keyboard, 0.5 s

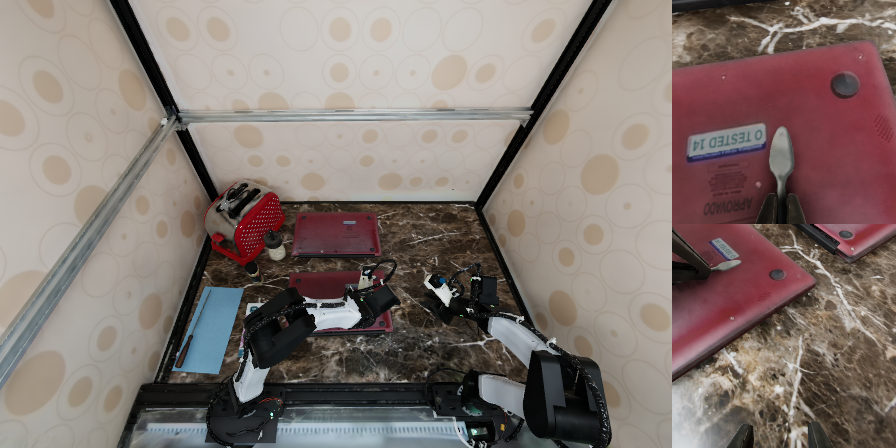R 288 835 374, -63 61 48, 61 0 79, 33. L 91 874 400, 5 76 65, 99 3 -12, 5. Camera 907, 0 77 63, 100 0 0

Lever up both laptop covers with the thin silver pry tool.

L> a1 r3 s13 x5
